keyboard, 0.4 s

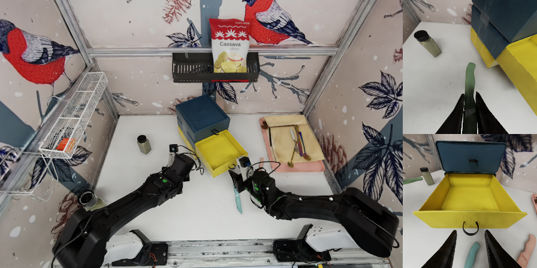R 151 760 428, -46 36 82, 87 -1 49, 49. L -98 740 431, -6 65 76, 100 -1 9, 18. Camera 883, 0 77 64, 100 -1 0

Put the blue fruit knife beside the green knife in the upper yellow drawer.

R> d10 f12 s23 k2 e4 l1 L> d31 r38 w8 q5 l1 x18
